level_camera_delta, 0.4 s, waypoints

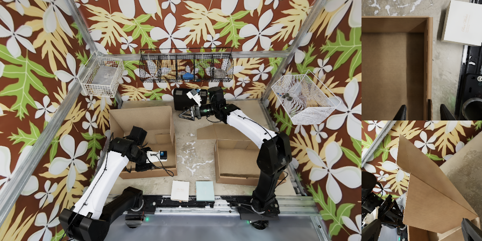R -8 583 468, -97 24 -1, 16 68 71, 93. L -166 703 257, 31 95 5, 7 3 -100, 40. Camera 878, -3 80 59, 100 4 0

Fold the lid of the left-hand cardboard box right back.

R498493517497501505501 L510512490496502496499
